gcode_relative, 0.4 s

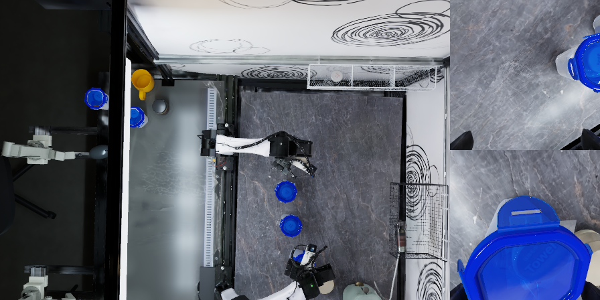R 318 -177 152, 6 1 -100, 96 -28 5, 94. L 261 261 233, 29 -21 -93, -57 -82 1, 94. Camera 23 256 2016, -1 2 -100, 100 2 -1

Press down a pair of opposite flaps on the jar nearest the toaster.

T1 G91 G1 X-2.3 Y-0.2 Z17.2 A1.5 B-2.9 C0.0 S94.6
T2 G91 G1 X0.0 Y0.0 Z0.0 A0.0 B0.0 C0.0 S94.6
